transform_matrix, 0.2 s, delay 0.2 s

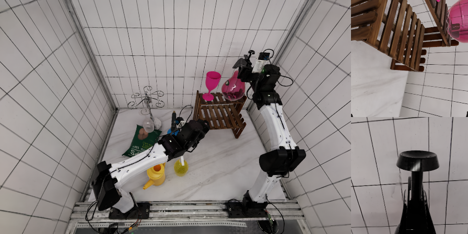R 562 -306 506, 100 0 3, 0 -100 -7, 75. L 300 -58 310, 70 -55 -45, 20 -45 87, 93. Camera -117 84 894, 65 -2 -76, -1 -100 2
right matrix: -0.026 0.000 1.000 0.562 -0.072 -0.997 -0.002 -0.306 0.997 -0.072 0.026 0.506; gripper: 0.075
left matrix: 0.682 0.200 0.703 0.300 0.702 -0.449 -0.553 -0.058 0.206 0.871 -0.447 0.310; gripper: 0.093

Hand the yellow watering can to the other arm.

right matrix: -0.028 -0.008 1.000 0.518 -0.079 -0.997 -0.010 -0.308 0.996 -0.079 0.027 0.523; gripper: 0.074
left matrix: 0.770 0.137 0.623 0.269 0.556 -0.623 -0.550 -0.020 0.312 0.770 -0.556 0.289; gripper: 0.075
